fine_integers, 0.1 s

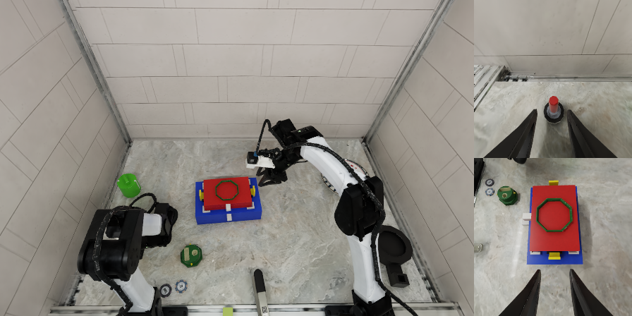R 403 -28 159, -5 58 -81, 100 8 -1, 41. L 210 454 50, -1 91 -42, 100 0 -2, 44. Camera -122 66 886, 65 -1 -76, -1 -100 1
40281,-2763,15928,-17811,-19251,-5651,4052,21040,45402,4966,-15308,-15019,-9525,4437

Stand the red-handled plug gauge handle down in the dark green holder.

40286,-2786,15928,-17821,-19257,-5648,4036,21883,46257,4895,-15518,-15054,-10048,4400
